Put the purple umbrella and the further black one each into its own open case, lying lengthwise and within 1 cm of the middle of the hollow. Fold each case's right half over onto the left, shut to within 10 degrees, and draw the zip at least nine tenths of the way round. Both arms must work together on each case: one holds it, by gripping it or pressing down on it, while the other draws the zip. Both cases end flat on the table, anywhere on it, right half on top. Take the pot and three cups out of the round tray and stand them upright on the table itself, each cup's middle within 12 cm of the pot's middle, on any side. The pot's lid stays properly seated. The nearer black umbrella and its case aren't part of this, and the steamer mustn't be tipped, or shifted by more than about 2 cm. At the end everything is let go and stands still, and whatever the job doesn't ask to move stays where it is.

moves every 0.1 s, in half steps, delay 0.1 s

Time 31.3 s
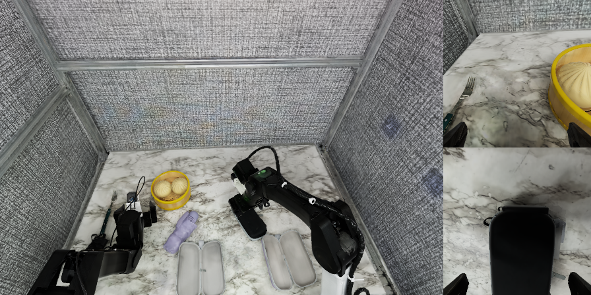C546 R524697359488598517587502549092 L419693361474534590596513524093

R514506497498502494500
R512506497498502494500
R510504496
R506504496
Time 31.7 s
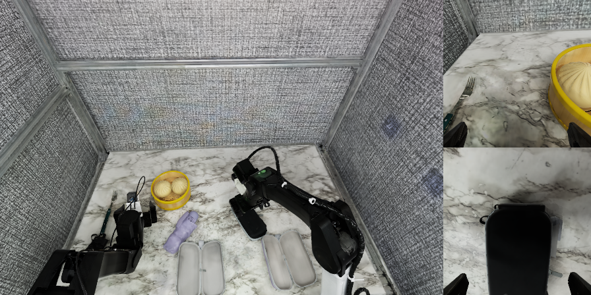C546 R525697359490598517587500549092 L419693361474534590596513524093

R504504498
R502504498
R502504498
R500504498
R500504498
hold
R500504498
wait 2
R496516500
R494528500498498502500
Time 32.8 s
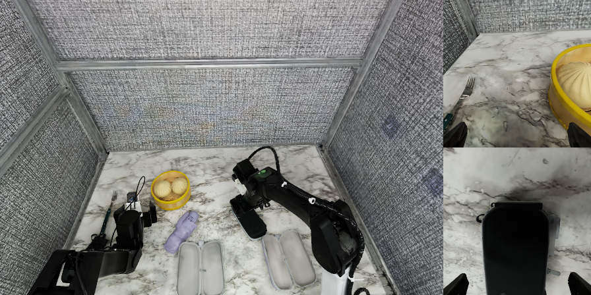C546 R526697359491598517588500548092 L419693361474534590596513524093

R492538506
R487540511
R485536517
R485532519
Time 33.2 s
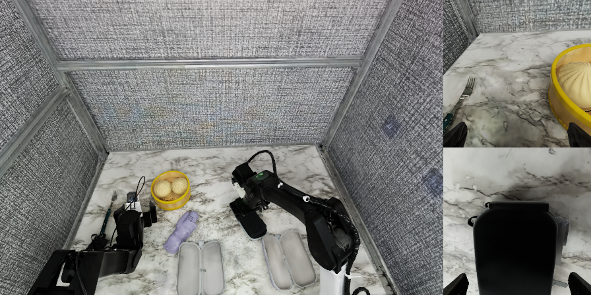C546 R526704359493599515588499548092 L419693361474534590596513524093

R487520515
R489516513
R489514511
R492516510
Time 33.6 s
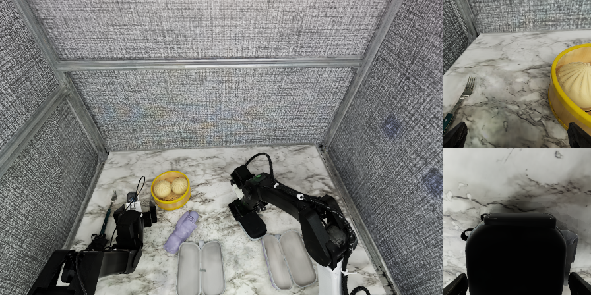C546 R525708361492599515588499548092 L419693361474534590596513524093

R494512508
R494512506
R492512508
R492516508
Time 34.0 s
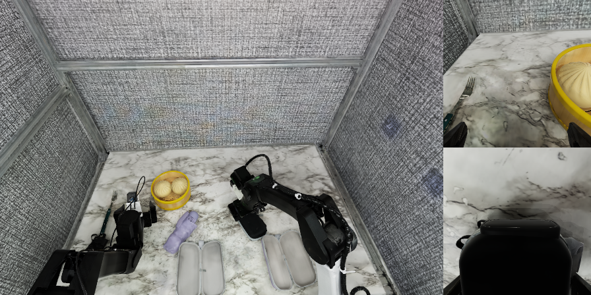C546 R525710361492598516588499548092 L419693361474534590596513524093

R494516506
R494510504
R494504504
R494500504
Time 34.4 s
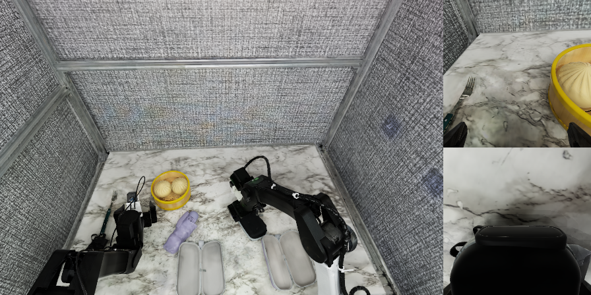C546 R525712362492598516588499548092 L419693361474534590596513524093

R494500504
R494500502
R496500502
R496500502
hold
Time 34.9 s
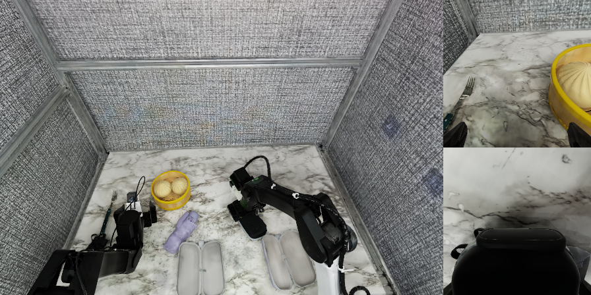C546 R524712362491598516588500548092 L419693361474534590596513524093

hold
hold
hold
hold
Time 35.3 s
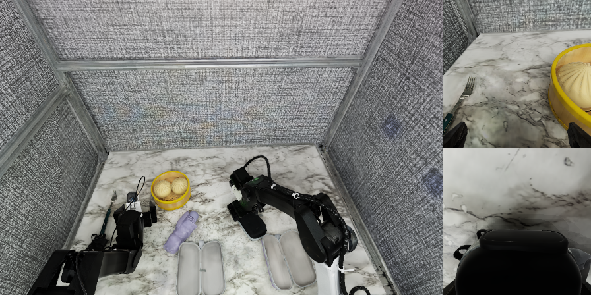C546 R524712362491598516587500549092 L419693361474534590596513524093

hold
R500500500500500500460 L500500500500500500460
R500500500500500500460 L500500500500500500460
R500500500500500498460 L500500500500500500460
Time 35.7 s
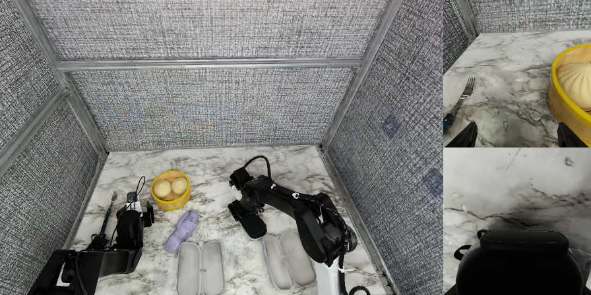C546 R524712362490598516587500549083 L419693361474534590596513524064

R500500500500500498460 L500500500500500500476
R500500500500500500460 L500500500500500500486
hold
hold
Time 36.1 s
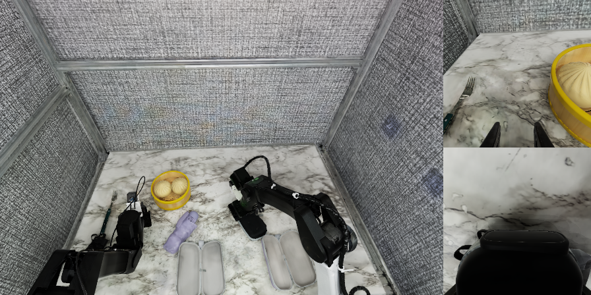C546 R524712362490598516587500549083 L419693361474534590596513524030

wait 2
L519490489500502500500
L537478476498504498500
R500484500 L554466461498504496500
R500468500 L560462451496504496500
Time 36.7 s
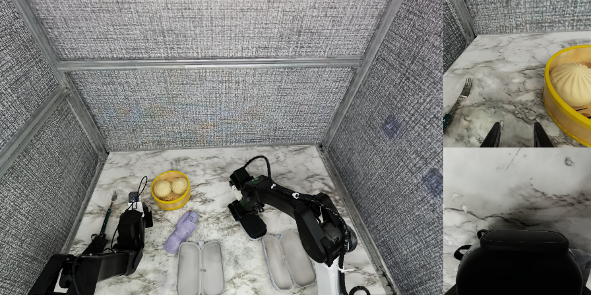C546 R524712362490598516587500549083 L423690360476533591597512521030

R500464500 L540486454490500498500
R498434504 L538502452486498497500
R496408510 L543506448484498499500
R491402514508500504490 L540504454486498499500
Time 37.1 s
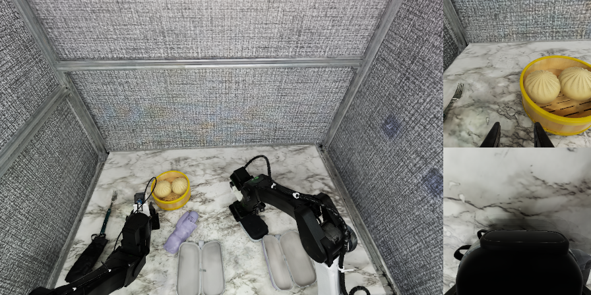C546 R525711361493599513587500549083 L433683354481532593598510516030

R496402508508504504490 L542496456488496497500
R500404502508510502490 L544496458490494498500
R502410500508510502490 L540492466492494498500
R502416502510522504490 L546486468496494498500
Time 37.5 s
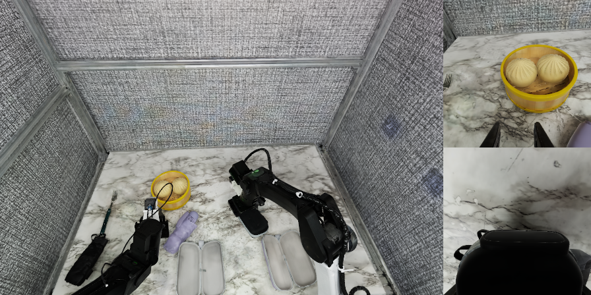C546 R524704361493599512588500548083 L444683347486537592599510511030

R504424500512534505490 L548486466496492498500
R504430502512534505490 L544488470498494498500
R504432504514540505490 L546490470498494498500
R502432504516544505490 L548494470498492498500
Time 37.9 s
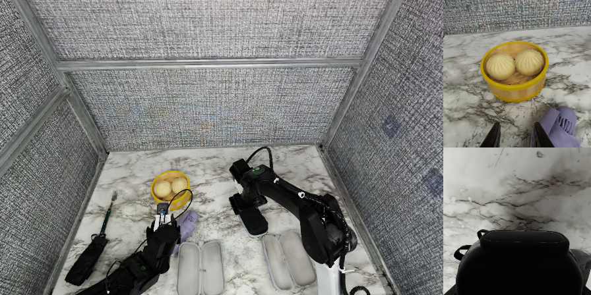C546 R526702361496599511593500536083 L454681342490539592599508508030

R500432506516538505490 L543496476498492498500
R498434504516540505490 L549496474498492498500
R498436502516542505490 L550496470498492498500
R496436504518538505490 L541496474500492500500
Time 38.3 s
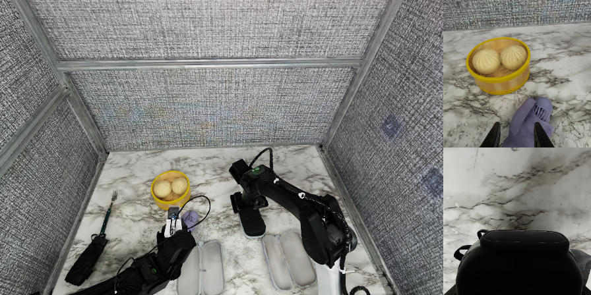C546 R527701360499599511598498519083 L465681338492540591600507506030

R498436502518540505490 L545496472500492498500
R500436502518544505490 L547496472500492500500
R500438502516538505490 L541494476500492500500
R502440500516540505490 L549494472500494500500
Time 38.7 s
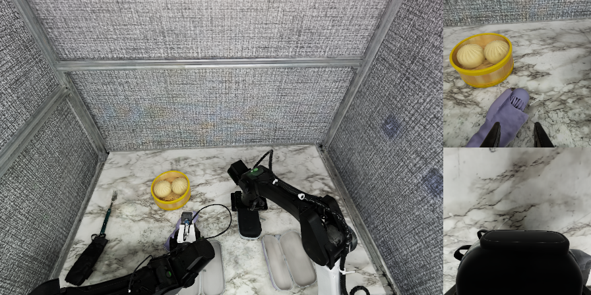C546 R527701359502599513600497500083 L476681333495542591600505503030

R502442500516544503490 L549496472500492500500
R500442500516538503490 L543498476500494502500
R500440500516540503490 L545498472500494502500
R502440500516544503490 L546496470502494502500
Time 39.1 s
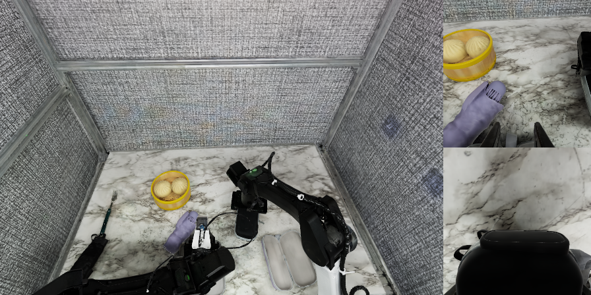C546 R528701358506599512598496482083 L487681329497543590600503502030

R502440504516538503490 L541494474
R502444502514540503490 L547496472502496502500
R502446500514542503490 L547496472502496504500
R502450500514538503490 L541496476502496504500
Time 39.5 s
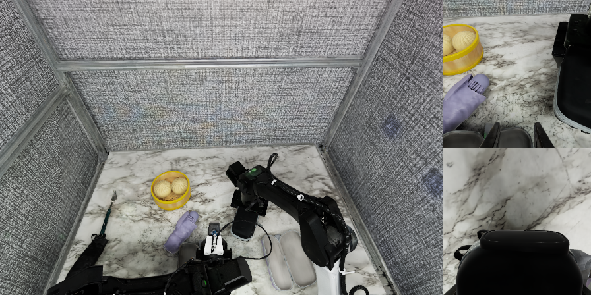C546 R529699358509599512593496464083 L497681325499544590600501500030

R502452498512542501490 L547496472502498504500
R504454498512546501490 L547496472502498506500
R502454500512538501490 L535496480504498506500
R504460498510540498490 L531498483504498506500
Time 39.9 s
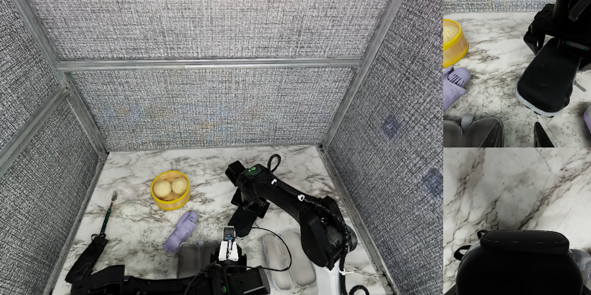C546 R530698357511599512585497447083 L508681320503546589600498498030

R506464494510546498490 L524500491504496508500
R506466494508552496490 L534504502506496508500
R508470492508556496490 L538506508506498508500
R510472492506554496490 L527512521506498508500
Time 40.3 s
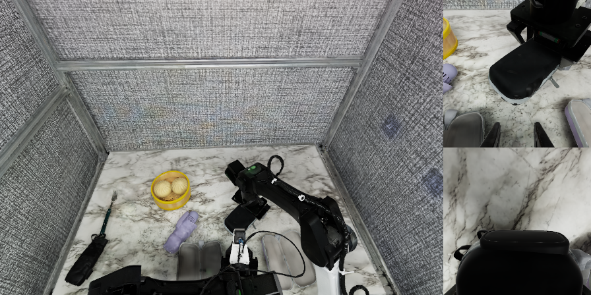C546 R530696356513599510571498430083 L516682319503546589600498497030

R510474490506550496490 L523510529506498508500
R508472490506542496490 L521508531506498506500
R508472494506536496490 L516506533506498506500
R506472494506530496490 L513506531504498506500
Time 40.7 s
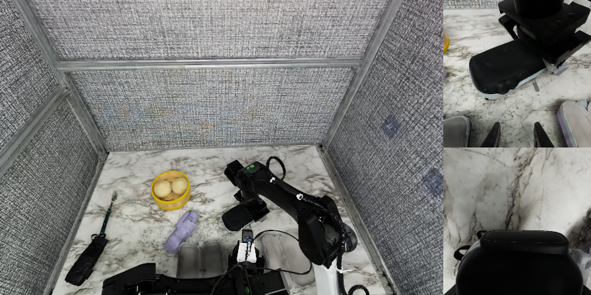C546 R531696355516598507554497416083 L520685321503546589600498497030

R506472496506524496490 L511504527504498506500
R506474496506520496490 L509506524504498506500
R506474496506518496490 L509506522502498506500
R506474498506518496490 L507508520502500508500
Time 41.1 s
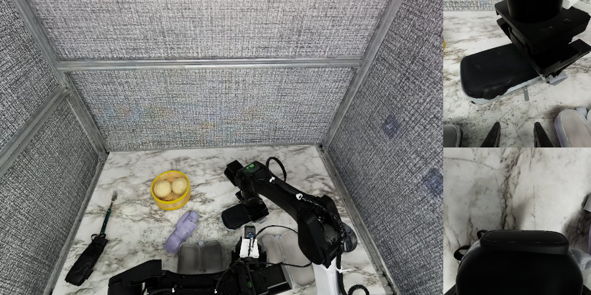C546 R532696354517598505544497410083 L522685325503545589600498498030

R506474498504518496490 L507508520502500508500
R504474498504512496490 L503506516502500506500
R504474498504508496490 L501506512500500506500
R506474498504506496490 L500504510500498506500
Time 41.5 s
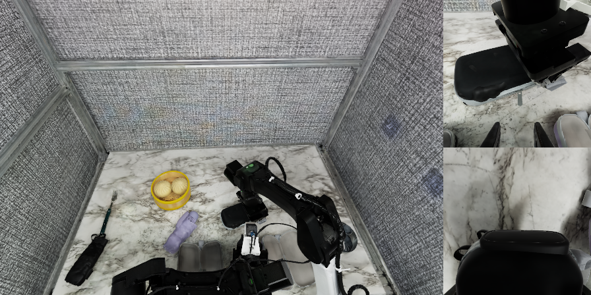C546 R532696354518598505538498408083 L523686327503544590600498498030

R504474498504504496490 L500504508500498506500
R504474500504502496490 L498504508500498508500
R504476500504502496490 L494506506500498508500
R504482498 L494508506500498508500
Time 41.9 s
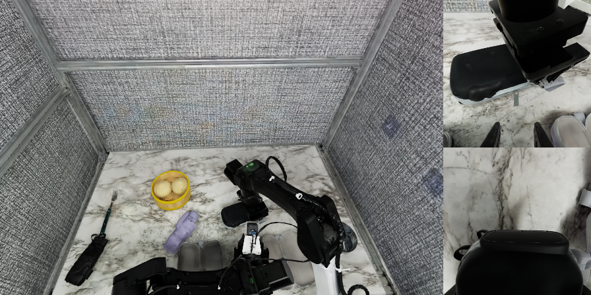C546 R532695354518598505536498407083 L524686327503544590600498498030

R502488496 L494506502500500506500
R500492498 L496502502
R498492500
R498494502
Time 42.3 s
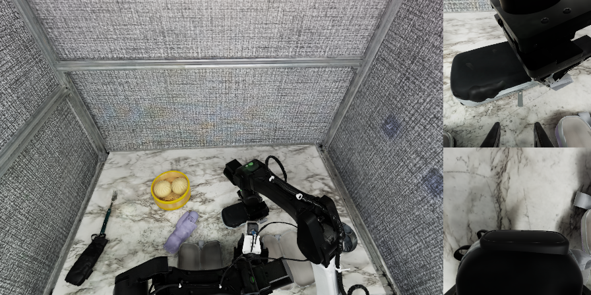C546 R533694354520598505536497407083 L524687328502545589600501498030

R498494504
R498494502
R498494502
R500494502
R500496502
R500496502
R500496502
R500496502
hold
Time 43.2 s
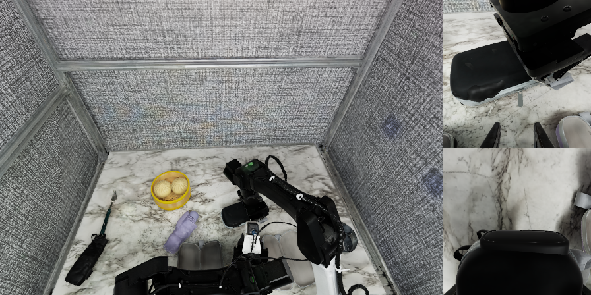C546 R532693354520598505536498407083 L524687328502545589600501498030

hold
hold
hold
hold
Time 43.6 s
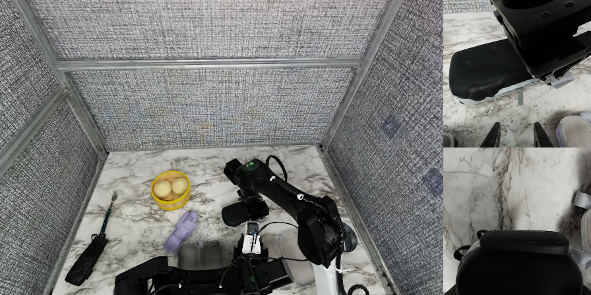C546 R532693354520598506536498407083 L523687328502545589600501498030

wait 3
L503504514500496500500
L507512526
L509512524
L513516527
